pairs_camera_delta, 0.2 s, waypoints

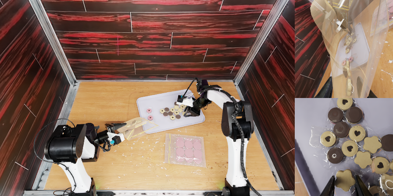R 230 91 1036, -47 51 72, 25 -70 67, 30. L -114 155 891, 87 -31 37, 25 94 21, 36. Camera 899, 0 -63 -78

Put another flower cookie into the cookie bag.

R: position x=-10 y=-14 z=-66 rotation rx=+3.1 ry=+4.0 rz=+4.3 grip=-3 | L: position x=+0 y=-1 z=-1 rotation rx=+0.2 ry=-0.3 rz=-0.1 grip=-4
